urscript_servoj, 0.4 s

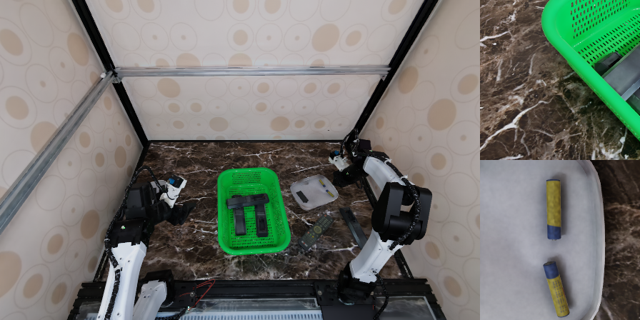R joints -13 106 82 -51 -8 -31, 401 -371 105, 28 8 -96, 33 -94 2, 22. L joints 7 45 44 -41 32 27, 248 245 223, 68 -46 -57, -56 -83 0, 72. Camera -129 65 881, 65 -1 -76, -1 -100 1
servoj([-0.2215, 1.8452, 1.4345, -0.8865, -0.1367, -0.5438]) # right
rq_move(194) # right
servoj([0.1175, 0.7939, 0.7631, -0.7196, 0.5578, 0.4685]) # left
rq_move(59) # left

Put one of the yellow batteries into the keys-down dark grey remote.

servoj([-0.1798, 1.9728, 1.5649, -0.9018, -0.1211, -0.5057]) # right
rq_move(196) # right
rq_move(56) # left
